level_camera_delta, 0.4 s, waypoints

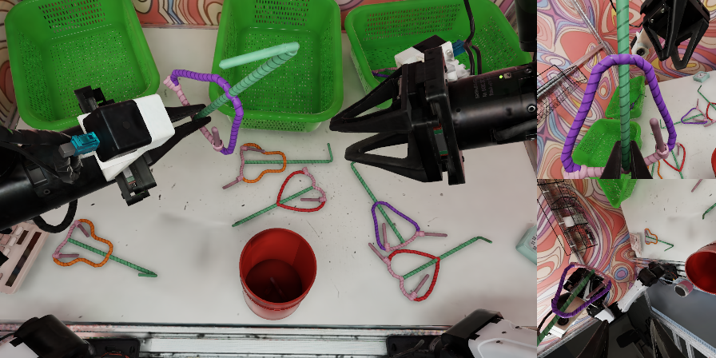R 89 300 198, -84 53 10, 48 82 -30, 37. L -62 301 218, 86 9 51, 40 51 -76, 7. Camera 690, 3 89 45, 100 -3 0

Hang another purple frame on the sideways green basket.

R492490497472494509501 L514554520501502517497
